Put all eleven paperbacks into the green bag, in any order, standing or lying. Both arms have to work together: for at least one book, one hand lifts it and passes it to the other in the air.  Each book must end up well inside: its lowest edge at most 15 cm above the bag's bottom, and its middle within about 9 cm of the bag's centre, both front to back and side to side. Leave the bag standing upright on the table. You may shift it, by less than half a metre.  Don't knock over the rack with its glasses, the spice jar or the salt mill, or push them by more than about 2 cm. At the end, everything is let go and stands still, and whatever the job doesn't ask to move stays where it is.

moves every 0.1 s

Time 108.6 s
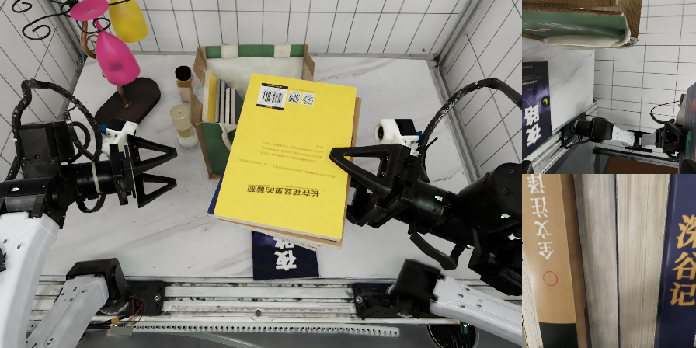C561 R518595308407491536492600505073 L461629325593522530522403502092

R518432527503524528490 L497471507500498496500
R519433531500526529490 L496469509499497495500
R515434537497529530490 L493461512500496494500
R512436537497529531490 L493456512501496494500
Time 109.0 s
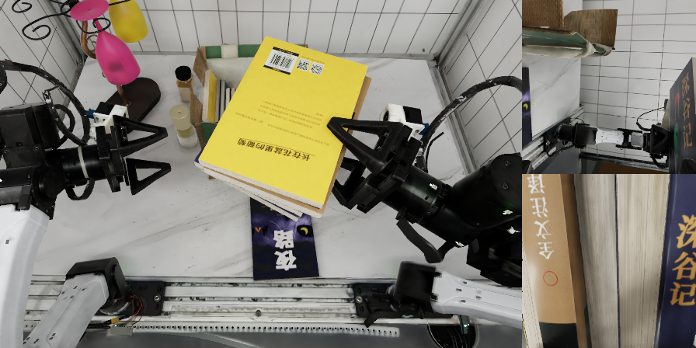C561 R516589313414489550488599503073 L460621328593518532518402503092

R511441538496530530490 L493455513502496494500
R511446539495531528490 L494455513502496494500
R509452538495531526490 L493456513502496494500
R506458537495530523490 L493456514503496494500
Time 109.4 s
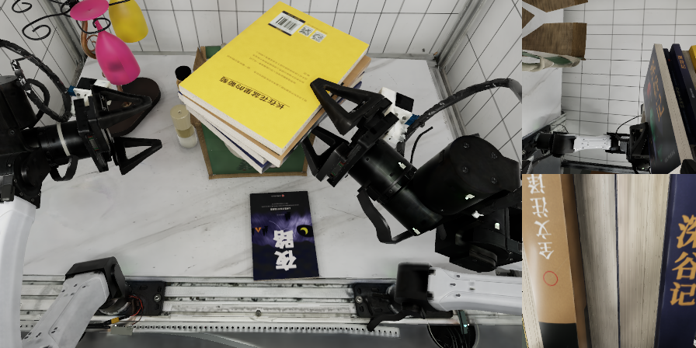C561 R511584326432488573483599500073 L457605332592511537511401503092

R500470534496528518490 L493459515504498495500
R495482531495526512490 L494463517504499496500
R498487522497520511490 L496472514504499497500
R494494522497520507490 L496476517504500498500
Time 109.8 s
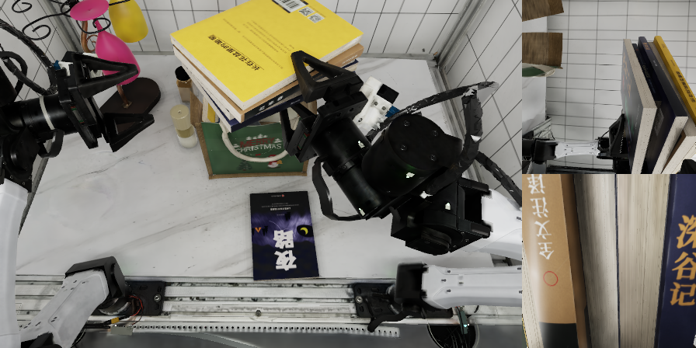C561 R507583334449492585483599499073 L456596336593507537506400502092

R490498524496521504490 L496478519505501498500
R485498528496524501490 L496477526506503499500
R483502529496525499490 L496478529507504499500
R486506530497526497490 L496482533505505499500
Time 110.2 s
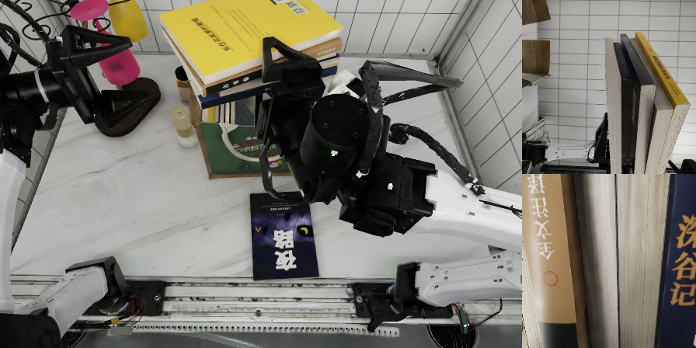C561 R498584343466498594489599498073 L454591345594503533503400502092

R488509530497527495490 L496484533505505499500
R497508521498521496490 L499485520506504500500
R501508521498521496490 L500484516507503500500
R505507519498521495490 L501484515506503500500
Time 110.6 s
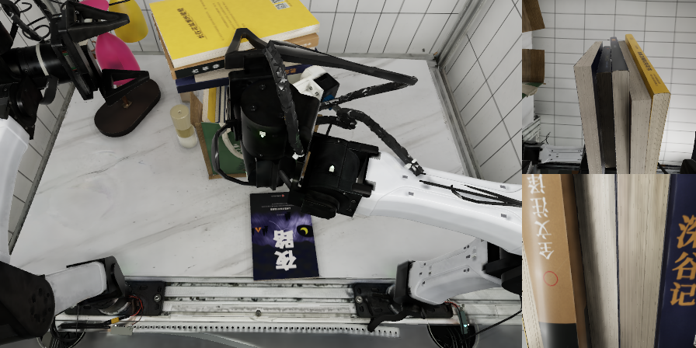C561 R492586349478501597493600497073 L453589352596502530501400503092

R504505521498522495490 L500485518505503500500
R506507515498518495490 L501489515504502500500
R506512511498516494490 L502492512504501500500
R506514509498515493490 L502494510504501500500
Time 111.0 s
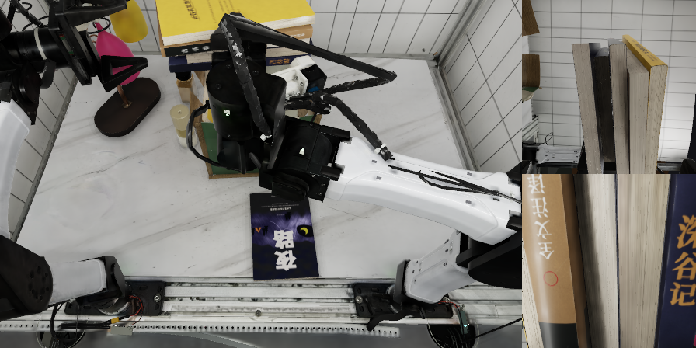C561 R490584354490501600493600498073 L452587357596501527500400502092

R505513510498515493490 L502494512504501500500
R504514510498514492490 L502494513503500500500
R505514509498513492490 L502494512
R505514509497513491490 L502494510503500500500
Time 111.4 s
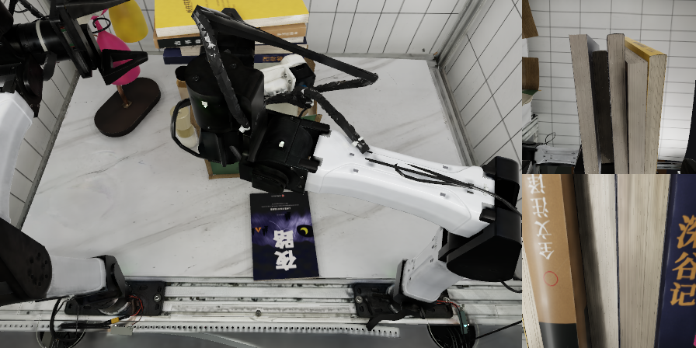C561 R488584357498501600493600498073 L451586361597500525500400502092

R505513509497513491490 L502494510503500500500
R506513507497511491490 L502496509
R508515504497510491490 L503496507
R510517502497509490490 L503496505503499500500
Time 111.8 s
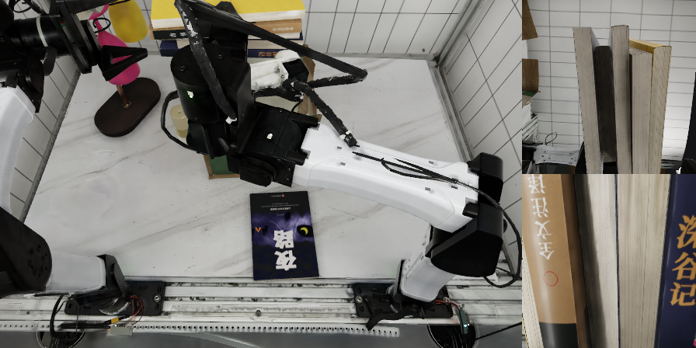C561 R487583359502501600493600499073 L451586362597500524500400503092

R510517501497508491490 L504495503503499500500
R509517501497507491490 L503496504503498500500
R508517501497507491490 L503496504503498500500
R507516501497506491490 L503497504503498500500
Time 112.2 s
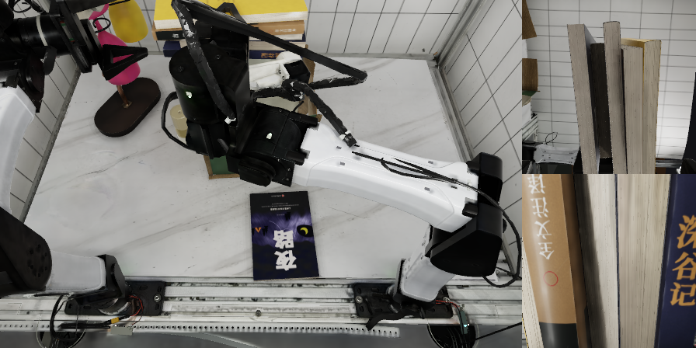C561 R488584359505502600495600498073 L451586362597500523500400502092

R506515501498505492490 L503497504503498500500
R503513501498503494490 L501498504
R501511501499502495490 L500499504
R499507500 L499500503
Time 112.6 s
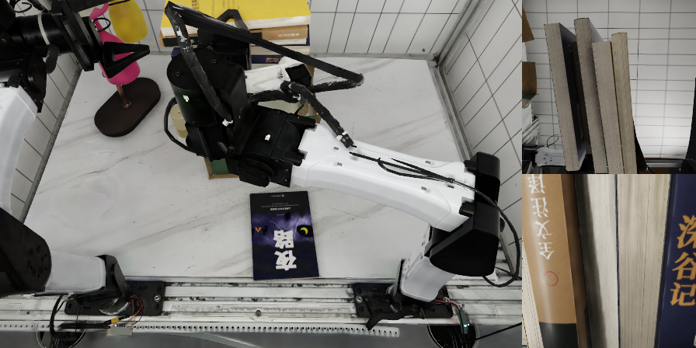C561 R489587359509503600500600497073 L452585363597500524500400499092

R499504500 L499500502
hold
R500498499
R500497499
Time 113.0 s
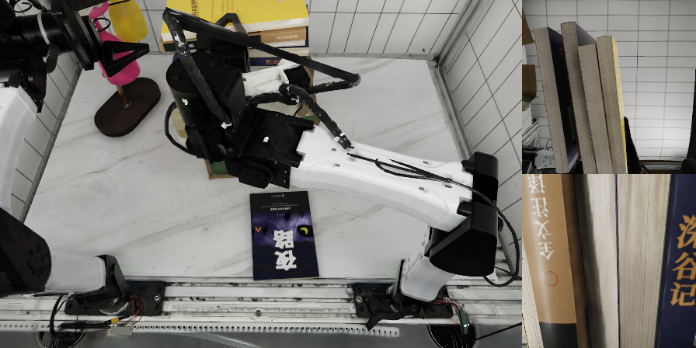C561 R489588359509503600503600496073 L452585363597500525500400499092

R500497499
R500498499
hold
hold
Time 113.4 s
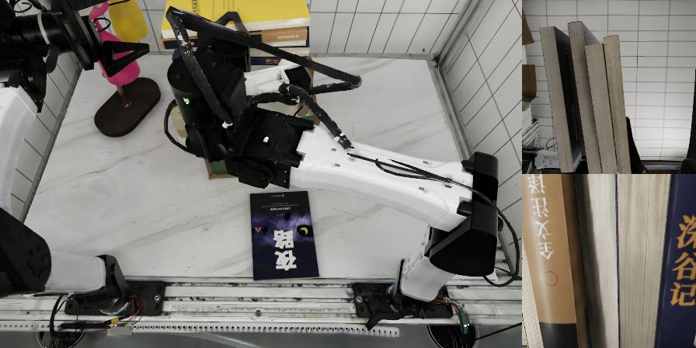C561 R489588359510503599501600497073 L452585363597500525500400499092

hold
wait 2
L505502503497502499500
L509503507495503498500
L512508512493503497500
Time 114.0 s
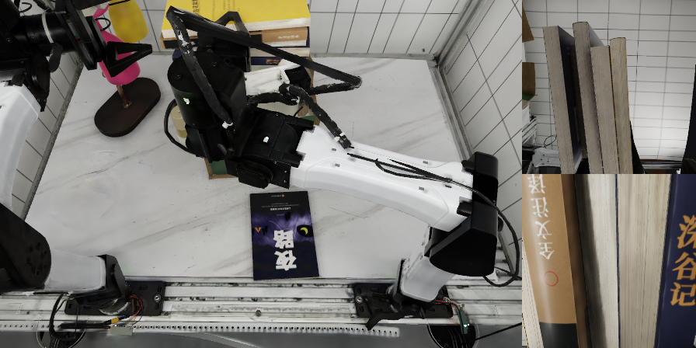C561 R490587359510503599501600497073 L453586364597499523499400503092

L513512515492503496500
L519512516493500497500
L525512517494498498500
L534507515497497499500
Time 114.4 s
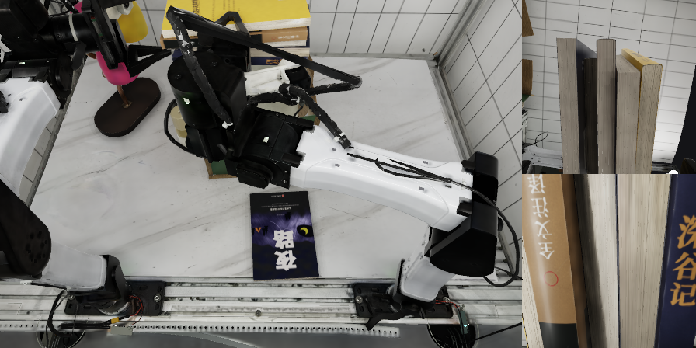C561 R490587359510503599501600497073 L461589368598498520496401511092

L537502514499497500500
L536498513501497501500
L533497512502497501500
L528498510502498501500
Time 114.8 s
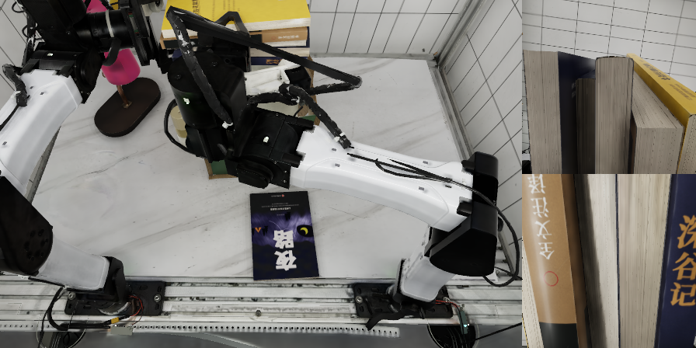C561 R490587359510503599501600497073 L472589370598499520496401512092

L524499508
L514499505502499500500
L506498502
L501497501
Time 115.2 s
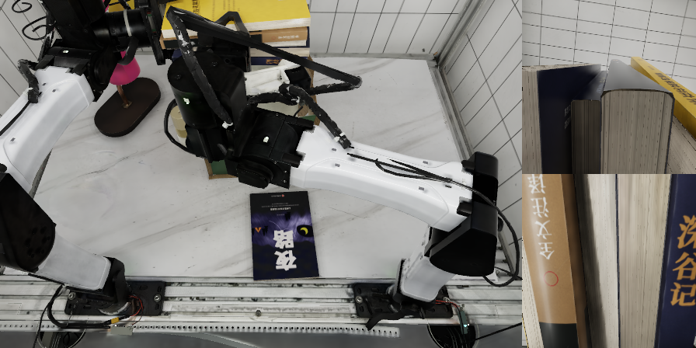C561 R490587359510503599501600497073 L478590371598499519497401512092

L500497501
L500497501503500500490
L500497501503500500490
L500497500503500500494
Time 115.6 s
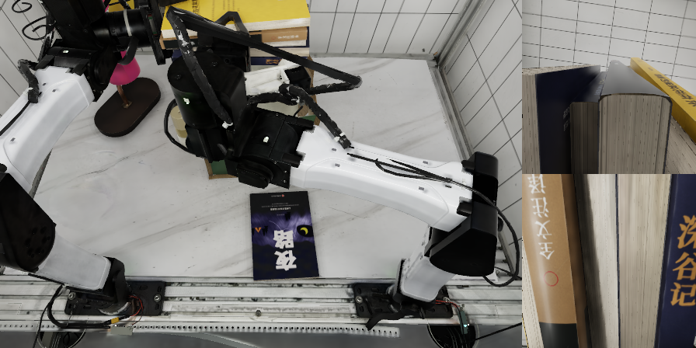C561 R489587359510503599501600497073 L478590371598499520496401512083

L500497500
L500497500
L500498500
L500498500501500500465
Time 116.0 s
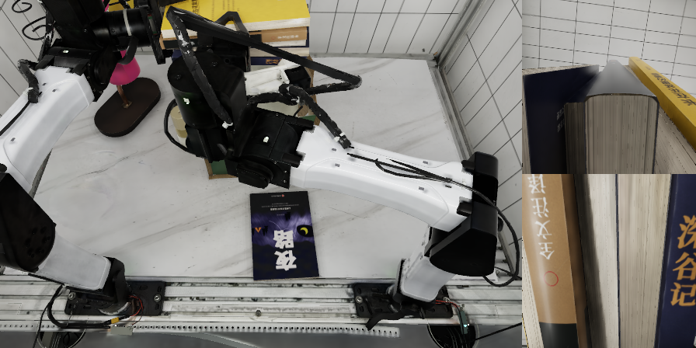C561 R489588359510503599501600497073 L478589371598498520496401510076

L500499500501500500465
L500500500500500500479
L500500500500501500479
L500500500500501500479
R497511502498500495490 L499489496504500500490
R493523503496500489490 L499478493509500499490
R490537504493500483517 L498468490513500498490
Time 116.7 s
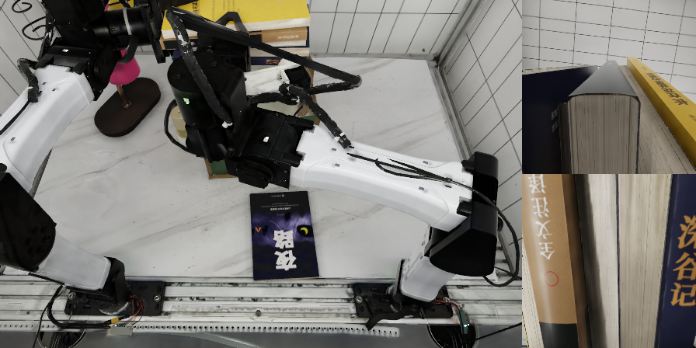C561 R489588359510503599501600497073 L478589371598499520497401510069

R486551505491499476517 L498458488517500497490
R486554501490500474519 L498453490519499496490
R487558497490502471505 L498442490523499495490
R486555487491501472500 L498439493525499496490
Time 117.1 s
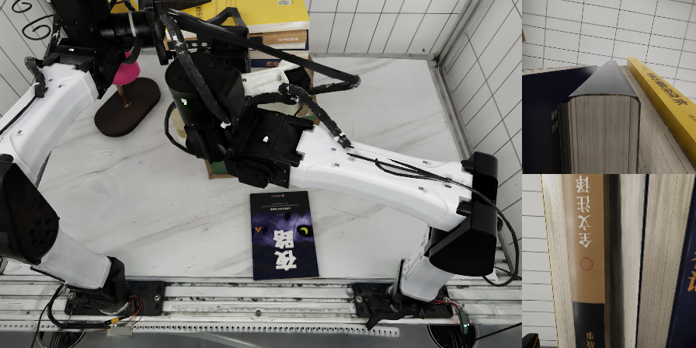C561 R490588359510504599502600496091 L479593374598500519497401514069

R483553477492501472500 L498437495526499496490
R482553467492494473500 L496441492525499499490
R485553462492489473500 L495448487523500501490
R498549463492484476500 L492452482521501503490
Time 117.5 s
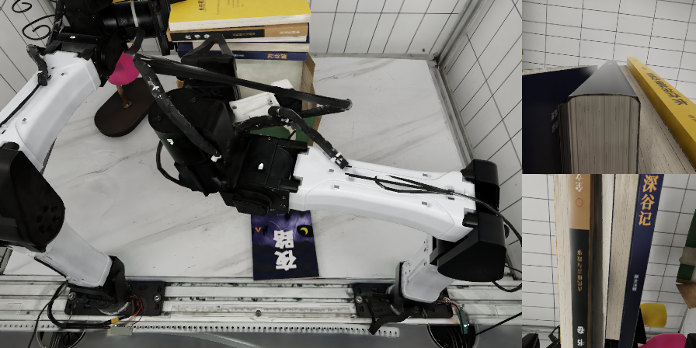C561 R485592348502505600508600495091 L479592378598502519500401510070

R510540465492480480500 L490454480521502504490
R522532472492479484500 L488454479521503504490
R527530477492479486500 L488454478521504503490
R518536484493482483500 L490454476520505502490
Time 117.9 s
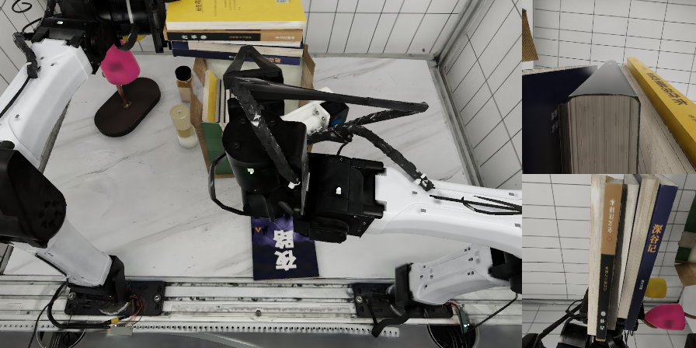C561 R497587339484505599501600495091 L477592379597509521507401509070

R514541485493482482500 L492454474520506501490
R511544484493481481500 L493453473520507501490
R510546485494482480500 L493451473520507500490
R515541483494482482500 L492450474520508500490
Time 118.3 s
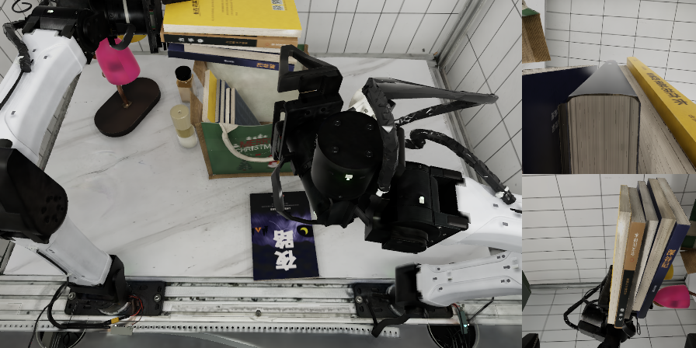C561 R507583334469503595494600494091 L475593379597514521513401508070

R516539483495482483500 L492450473519508499490
R512543485495482481500 L493451473519508498490
R508544486496483480500 L493452471518509498490
R502547489496485479500 L494452471517509498490
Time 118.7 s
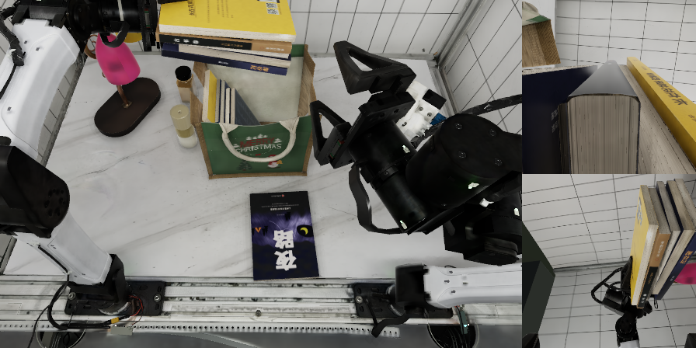C561 R518578329456498590485599495091 L473594379596518522517402507070

R497550492496487477500 L495450472517510497490
R491553495496489475500 L496449471517510496490
R483555498495492474500 L496450470517510496490
R476558500495494472500 L495451471516510496490
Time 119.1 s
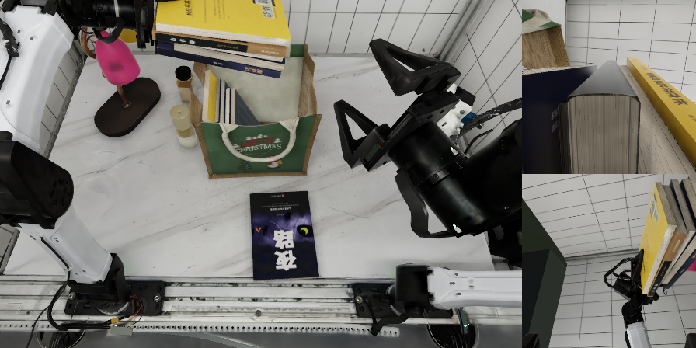C561 R525575326448493585480598496091 L471594380594525523524403505070

R472560502494496472500 L493451472516510497490
R474559503495497473500 L492451473516509497490
R475557504495498474500 L495452472515509495490
R476557504495498474500 L497451471515510493490
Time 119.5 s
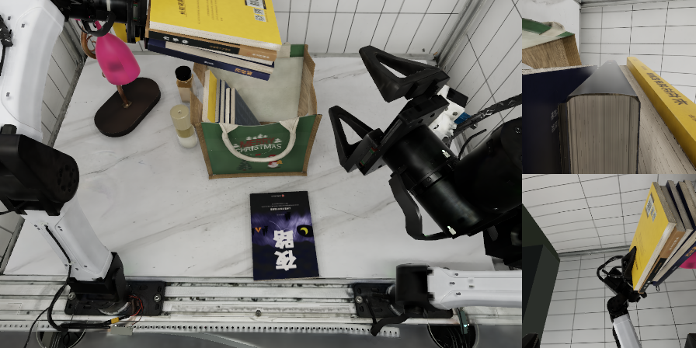C561 R523578326446497584486599494091 L467594381591532525533406503070

R480551503495499476500 L500448472515510491490
R488539502496499481500 L502444474516511489490
R498524500497500487500 L501442475517510489490
R503515500498500492500 L502442475517511488490
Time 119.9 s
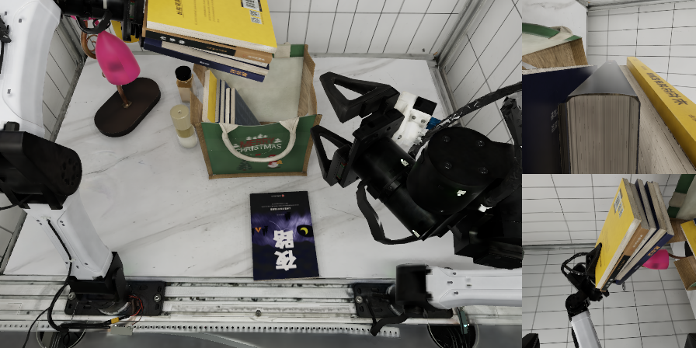C561 R517588326445509583502600491091 L465594382590535526536407501070

R504509500499501495500 L504443474516511487490
R503505500500501497500 L506446472514511487490
R502502500 L507447471513511487490
L507446471514512486490
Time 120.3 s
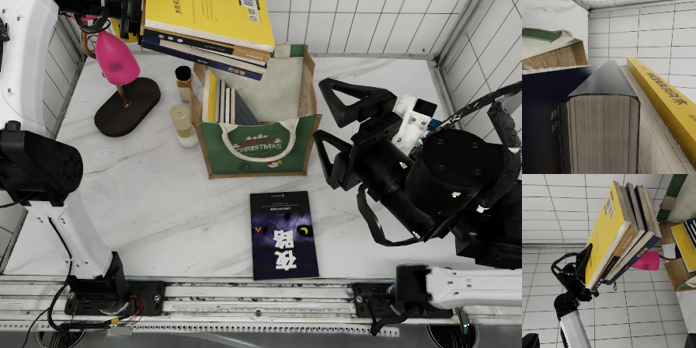C561 R518590326445512583506599490091 L464593382589536527537407500070

L507445471514512486490
L508448472514512486490
L508453473512512486490
L510460473509513487490
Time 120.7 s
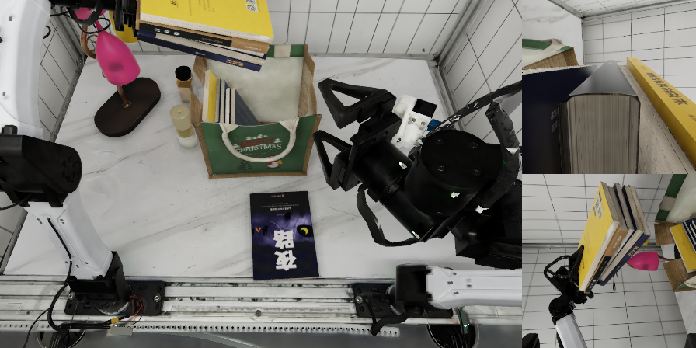C561 R518591326445512583506599490091 L464588382590533530536407493070

R501498501 L510466473506513487490
R501498501 L510473475504513489490
L509480480502511490490
L508487485501509492490
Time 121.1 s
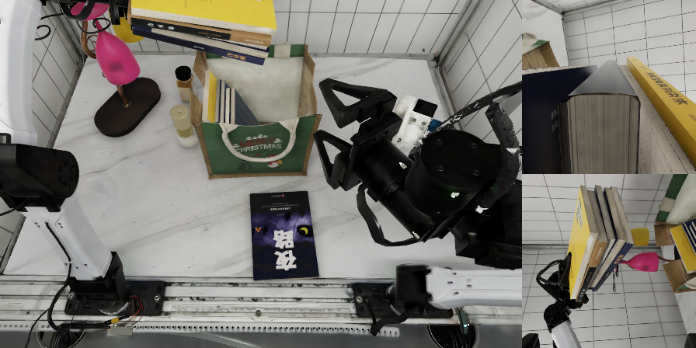C561 R518591326446512583506599490091 L465581377593525526529405486070

L506494491499507494490
L504501496498505496490
L503506500496504498490
L502509503496502499490
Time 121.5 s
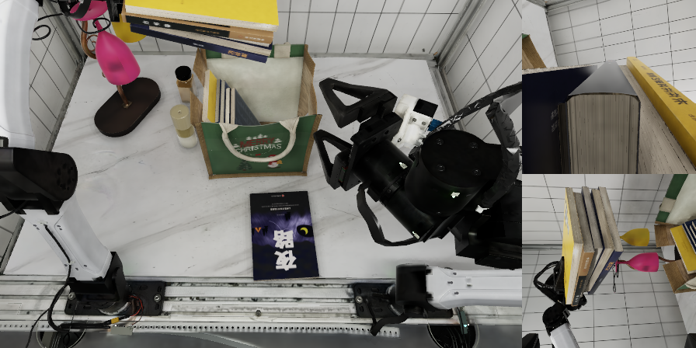C561 R518590326446512583506599490091 L466578375595520523525405482070

L501509503496501500490
L501509503496501500490
L501508503496501500490
L501508504497501500490
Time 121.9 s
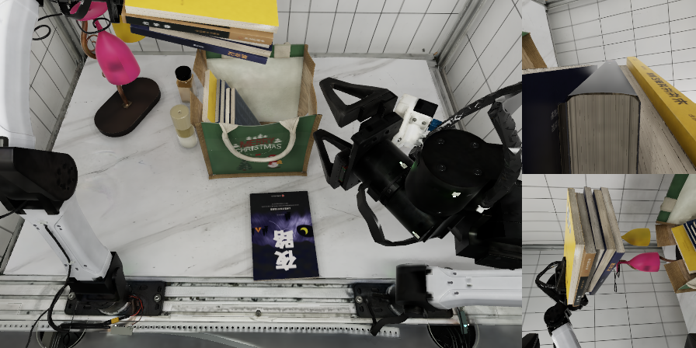C561 R518590326446511583506599490091 L466578375595521522524404483070

L501507504
L500505504
L500502501
hold
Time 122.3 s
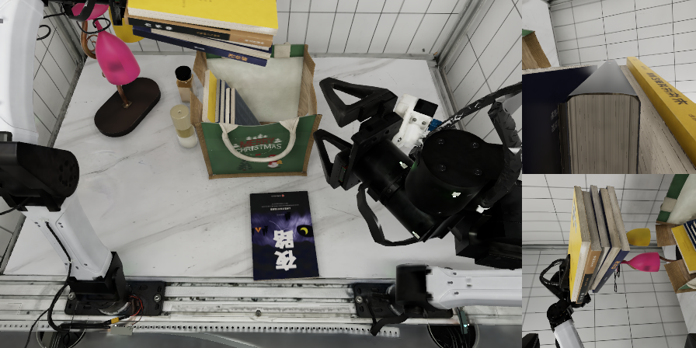C561 R518590326446511583506599490091 L466580376595521521525404486070

L500497498
L500497498
L500497498
R500512495498493496500 L501504500499498503490
